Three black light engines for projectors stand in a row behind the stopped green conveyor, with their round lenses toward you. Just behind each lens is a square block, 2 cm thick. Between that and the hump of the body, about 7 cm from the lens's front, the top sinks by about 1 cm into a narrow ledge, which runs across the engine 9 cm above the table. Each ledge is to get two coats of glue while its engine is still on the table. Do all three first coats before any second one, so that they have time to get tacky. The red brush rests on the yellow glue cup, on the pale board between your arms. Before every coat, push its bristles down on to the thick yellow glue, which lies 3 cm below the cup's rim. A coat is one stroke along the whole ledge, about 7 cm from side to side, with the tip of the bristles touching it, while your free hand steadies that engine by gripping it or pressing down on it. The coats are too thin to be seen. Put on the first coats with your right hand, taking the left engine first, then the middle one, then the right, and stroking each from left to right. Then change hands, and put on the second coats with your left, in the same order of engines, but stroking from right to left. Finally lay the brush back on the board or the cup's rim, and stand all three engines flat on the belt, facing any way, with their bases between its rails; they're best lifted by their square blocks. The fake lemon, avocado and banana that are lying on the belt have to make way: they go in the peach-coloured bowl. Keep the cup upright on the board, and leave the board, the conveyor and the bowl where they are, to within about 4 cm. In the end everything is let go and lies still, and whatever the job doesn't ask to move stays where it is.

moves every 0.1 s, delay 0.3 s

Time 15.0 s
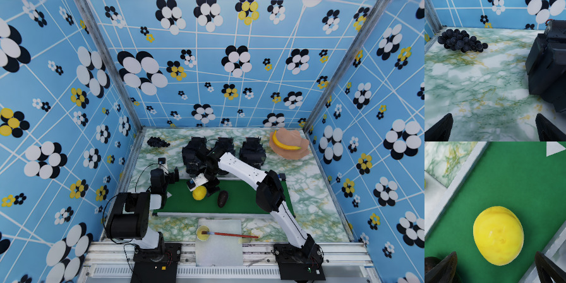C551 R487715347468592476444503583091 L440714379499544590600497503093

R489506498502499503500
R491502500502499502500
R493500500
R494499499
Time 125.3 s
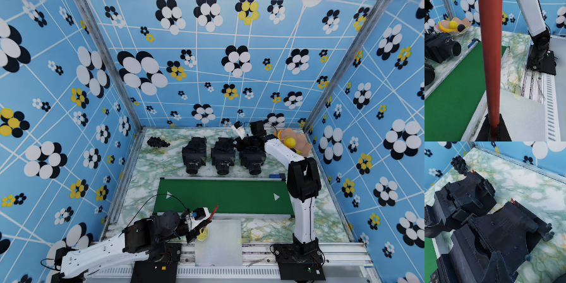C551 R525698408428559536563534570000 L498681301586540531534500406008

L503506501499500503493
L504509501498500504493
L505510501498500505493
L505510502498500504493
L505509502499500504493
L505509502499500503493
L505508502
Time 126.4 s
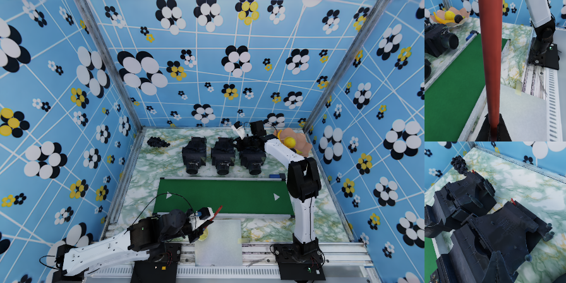C551 R525698408428559536563534570000 L500685302583547530534500406008

L504512502499500503493
L504513502499500504493
L504516502498500505493
L503515501498500504493
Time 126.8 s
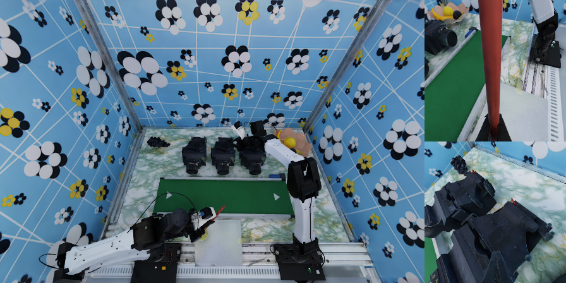C551 R525698408428559536563534570000 L501686302582549529534500406008

L503515501499500504493
L503515501499500503493
L503518502498500504493
L502518501498500505493
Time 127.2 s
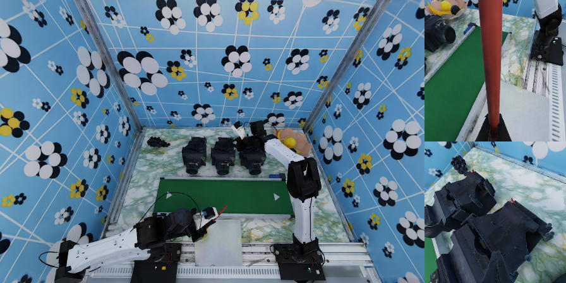C551 R525698408428559536563534570000 L502688302581552528534500406008

L502520501498500505493
L502521500498501505493
L502521501498500505493
L501521500498500505493
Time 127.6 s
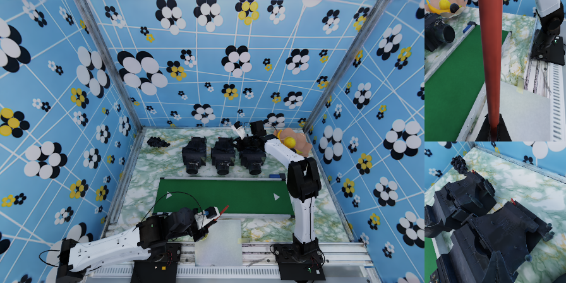C551 R525698408428559536563534570000 L503690303579554528534500406008

L501521499498501505493
L500522500498500505493
L500523500498500505493
L499522500498500505493
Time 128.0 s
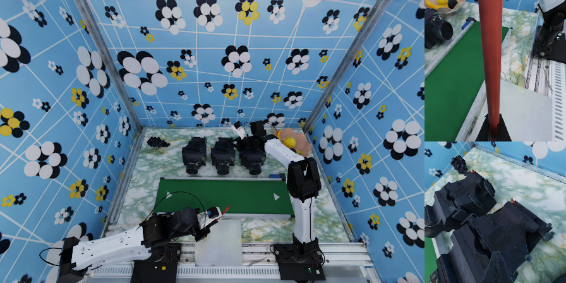C551 R525698408428559536563534570000 L504692303578556528534500406008

L498522500498500505493
L498522500498500505493
L498523499498500505493
L497522499498500505493
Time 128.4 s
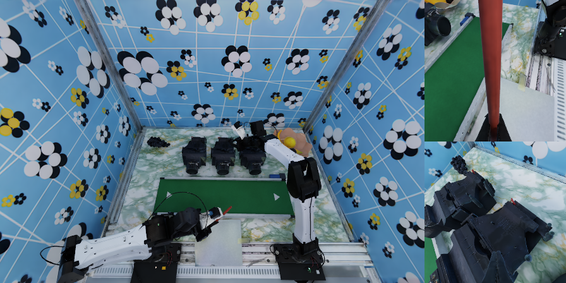C551 R525698408428559536563534570000 L505694303577558527534500406008

L497521499498500505493
L497521500498500505493
L497524499498500506493
L496523499498500505493
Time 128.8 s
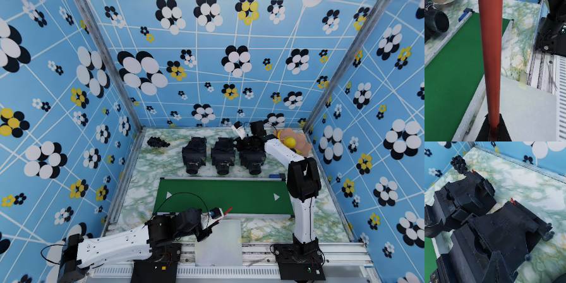C551 R525698408428559536563534570000 L505697303576559527534500406008

L500500500500500500493
L500500500
hold
hold
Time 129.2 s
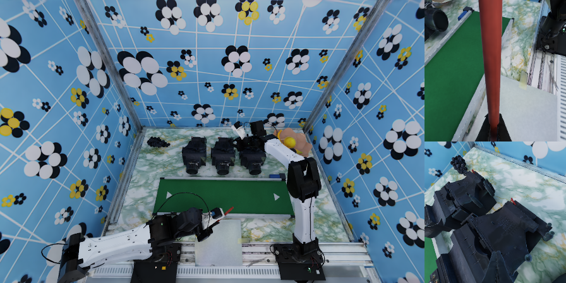C551 R525698408428559536563534570000 L506697304576560527534500406008

L498494499
L496486499
L494474498
L491469497
L491463498499500504493
L491460499498500505493
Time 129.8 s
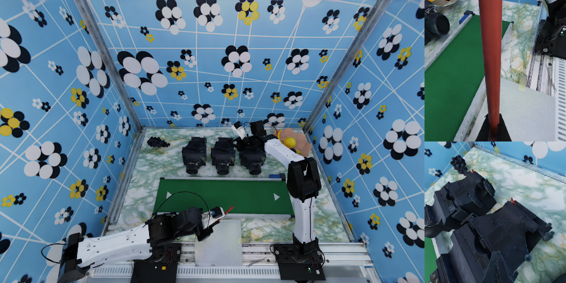C551 R525698408428559536563534570000 L506692304577558527534500406008

L495464518499494503493
L499470537500488500493
R500507500499500499500 L503482557501483498493
R500514500498500497500 L507483567502481494493
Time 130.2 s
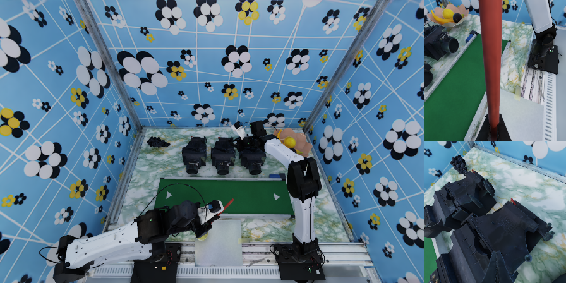C551 R525698408428559536563534570000 L506671305580552530535500406008

R500521500498500495500 L512475571505481489493
R500526501497500494500 L516465573508481485493
R500523501498500495500 L518463576509481482493
R498518500499500497500 L516462579510479481493
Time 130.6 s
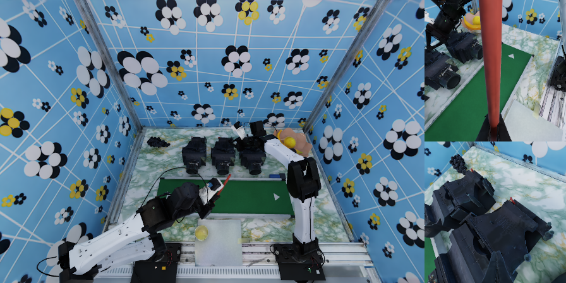C551 R526701408429561536564534569000 L507667326571551549557499418008

R498515498499500498500 L514467583511477480493
R498519496497500498500 L512472586511476480493
R499523493495500497500 L510478588511475480493
R500526490493500497500 L508480589512474480493
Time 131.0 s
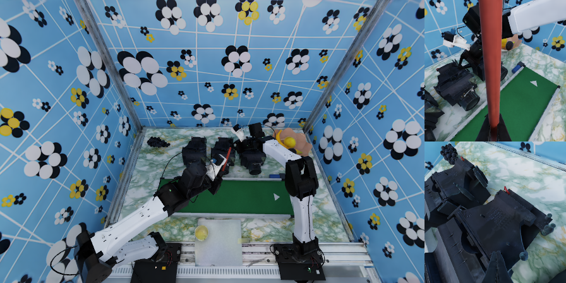C551 R526705409431563536565532568000 L514660349565539565572495431008

R500526490493500497500 L506485582512475481493
R500526490493500496500 L503489575512477481493
R500526489492500496500 L498500554510482485493
R500526489492500496500 L495510537508487488493
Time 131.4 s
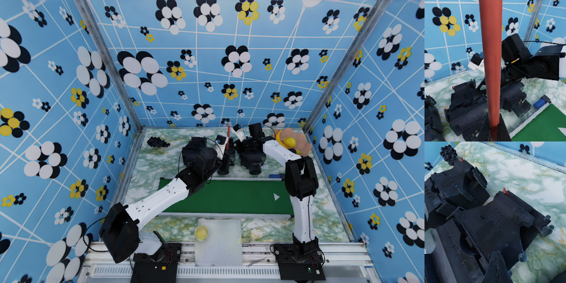C551 R526705409431563536565532569000 L519660376552525582585489449008

R500526489492500496500 L493518519506492492493
R500526489492500496500 L493525510505495495493
R500526489492500496500 L492530506502497498493
R500525489492500496500 L493531505
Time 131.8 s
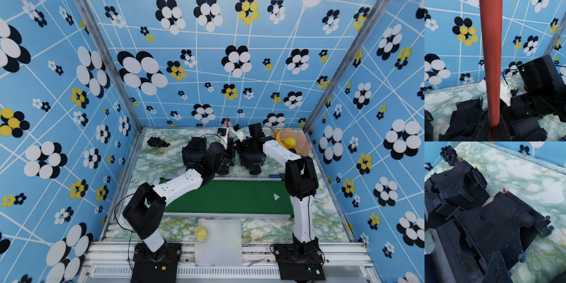C551 R526705409431563536565532569000 L522663390542514590590482460008

R500525489492500496500 L493521504
R500525489492500496500 L492514504
R500525489492500496500 L492511503
R500525489492500496500 L492513503
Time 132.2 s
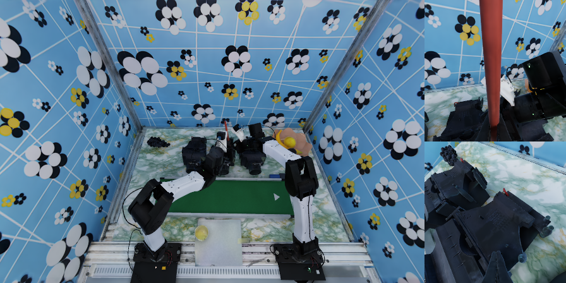C551 R526705409431563536565532569000 L521669390541511590590480461008

R500525489492500496500 L492515503
R500525489492500496500 L492516503498498502493
R500525489492500496500 L494514503
R500525489492500496500 L497510502
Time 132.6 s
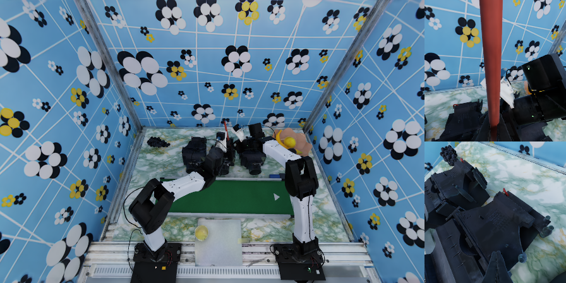C551 R526705409431563536565532569000 L521668390541509591590480461008

R500525489492500496500 L499505500
R500525489492500496500
R501525489492500496500
R500525489492500496500
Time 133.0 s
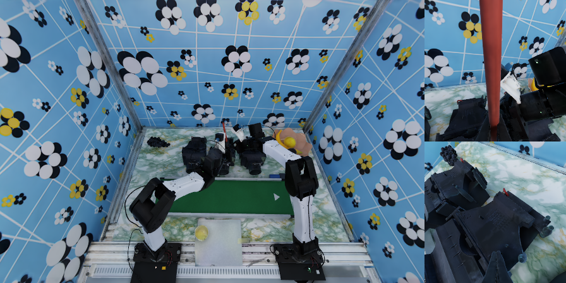C551 R526705409431563536565532569000 L520672391540512591591481463008

R500525489492500496500
R500525489492500496500 L501502501
R500525489492500496500 L501505502
R500525489492500496500 L502506503499500501493
R500525489492500496500 L502508503
R500525489492500496500 L502508503498500501493
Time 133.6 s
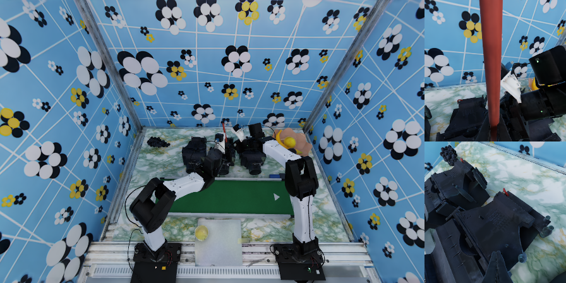C551 R526705409431563536565532569000 L520672391540511591591480463008

R500525489492500496500 L502506503
R500525489492500496500 L502506503499500501493
R500525489492500496500 L503508504498500502493
R500525489492500496500 L503509504
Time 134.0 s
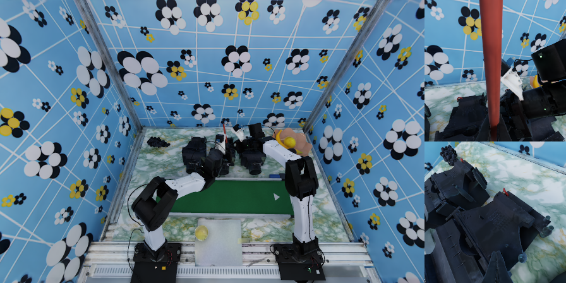C551 R526705409431563537565532569000 L520675392540513591591481463008

R500525489492500496500 L500500500500500500493
R500525489492500496500
R500525489492500496500
R500525489492500496500
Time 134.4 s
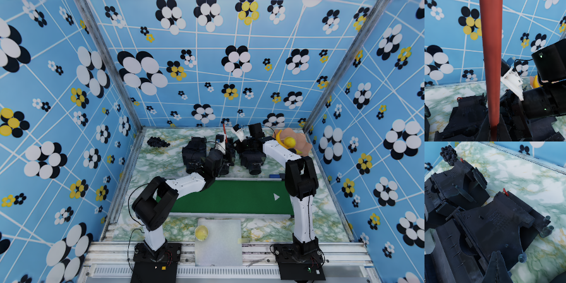C551 R526705409431563537565532569000 L520675392539512591591481463008

R500525489492500496500 L501504501
R500525489492500496500 L501508501499500501493
R500525489492500496500 L498508501
R500525489492500496500 L495508501498499502493
R500525489492500496500 L490507501498498502493
R500525489492500496500 L485508501497497502493
R500525489492500496500 L478508500497497503493
R500525489492500496500 L473508500497496504493
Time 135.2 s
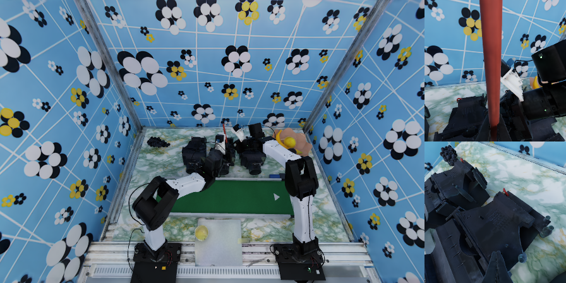C551 R526705409431563537565532569000 L520675392539511591591480463008

R500525489492500496500 L470507500497495505493
R500525489492500496500 L471507500497495506493
R500525489492500496500 L473507499497495506493
R500525489492500496500 L472507499497495507493
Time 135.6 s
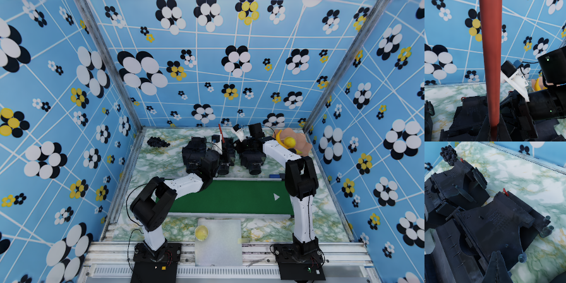C551 R526705409431563537565532569000 L514675392537511592591477466008

R500525489492500496500 L472507498497494507493
R500525489492500496500 L472507498497494507493
R500525489492500496500 L473507498497495506493
R500525489492500496500 L474507498497495506493
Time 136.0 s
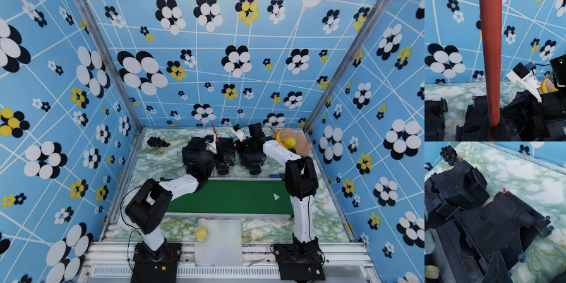C551 R526705409431563537565532569000 L507675393533511594592477470008

R500525489492500496500 L476506498497495506493
R500525489492500496500 L479505498497496506493
R500525489492500496500 L482504497498496506493
R500525489492500496500 L485503497498497506493
